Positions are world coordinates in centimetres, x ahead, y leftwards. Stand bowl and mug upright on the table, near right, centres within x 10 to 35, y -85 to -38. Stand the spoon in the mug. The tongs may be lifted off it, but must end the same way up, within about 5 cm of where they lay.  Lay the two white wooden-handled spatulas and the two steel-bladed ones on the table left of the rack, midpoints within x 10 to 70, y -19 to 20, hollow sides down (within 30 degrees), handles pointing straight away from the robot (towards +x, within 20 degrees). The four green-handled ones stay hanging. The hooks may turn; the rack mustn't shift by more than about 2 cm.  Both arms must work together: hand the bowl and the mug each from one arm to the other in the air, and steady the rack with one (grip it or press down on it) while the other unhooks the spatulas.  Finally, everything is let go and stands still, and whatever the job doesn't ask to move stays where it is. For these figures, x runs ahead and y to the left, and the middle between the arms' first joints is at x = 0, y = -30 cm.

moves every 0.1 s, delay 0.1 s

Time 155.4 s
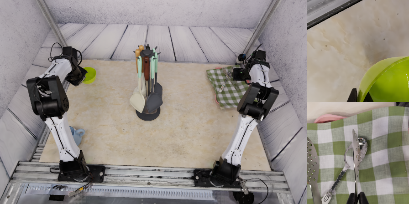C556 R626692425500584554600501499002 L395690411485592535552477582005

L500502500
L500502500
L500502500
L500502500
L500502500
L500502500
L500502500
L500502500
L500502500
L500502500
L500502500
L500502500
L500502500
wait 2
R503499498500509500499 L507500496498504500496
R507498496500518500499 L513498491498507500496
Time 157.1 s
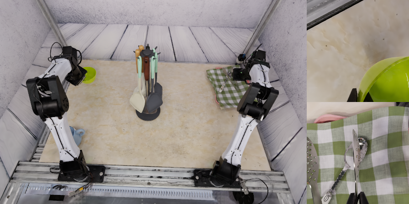C556 R626692425500584554600501499002 L395689411485592535552477583005

R511498492501530500499 L521495481497511499496
R512490490503537499499 L528491472496515499496
R512477492507541497499 L533481465497518500496
R513468496510543495499 L536477461497520500496
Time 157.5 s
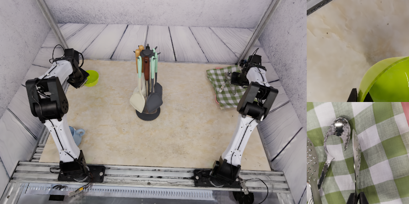C556 R628699420512588547596501473002 L400690405489594533558479579005

R512470498509538495499 L537478455497522500496
R511476497507534496499 L538481453496522500496
R508490496505523498499 L538484451495523500496
R506498496504514498499 L538485451496523500496
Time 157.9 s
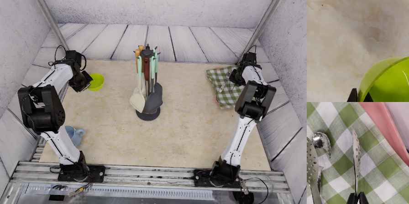C556 R630695419530585543583500444002 L411682393496594534573480566005

R505509497502506498499 L537486449496523500496
R505519497502501499499 L536487448496523500496
R506520498 L537487449496523499496
R506523499502499499499 L537488449496523499496
